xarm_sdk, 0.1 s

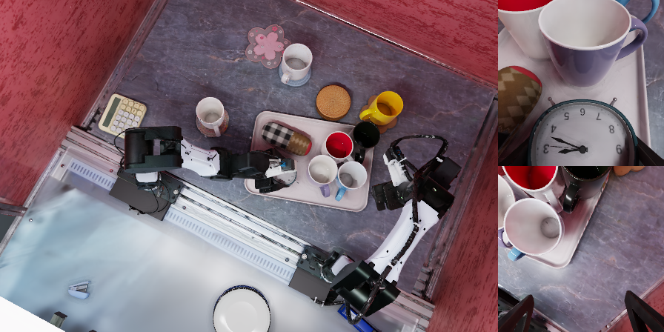R 256 -330 182, 19 17 -97, 68 -74 0, 94. L 195 -53 47, 37 -69 -62, -88 -48 1, 80. Camera -53 -59 1299, 17 9 -98, 44 -90 0
right.set_servo_cartesian([256.5, -329.8, 181.7, 179.9, -14.7, 42.6])
right.set_gripper_position(840)
left.set_servo_cartesian([194.9, -52.5, 47.4, 179.4, -52.0, -61.0])
left.set_gripper_position(715)

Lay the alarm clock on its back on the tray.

right.set_servo_cartesian([256.3, -329.6, 181.6, 179.9, -14.7, 42.6])
right.set_gripper_position(850)
left.set_servo_cartesian([195.1, -52.8, 48.6, 179.3, -52.1, -60.8])
left.set_gripper_position(847)
